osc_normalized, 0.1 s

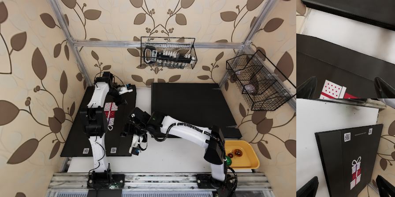R 187 174 180, -1 58 -81, 3 81 58, 93. L 480 237 160, 25 -47 -84, -94 -31 -10, 92. Camera -123 79 885, 64 -1 -77, -1 -100 1

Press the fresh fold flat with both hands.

[0.000, 0.000, 0.000, 0.000, 0.000, 0.000, -1.00, 0.001, 0.000, -0.002, 0.000, 0.000, 0.000, -0.99]
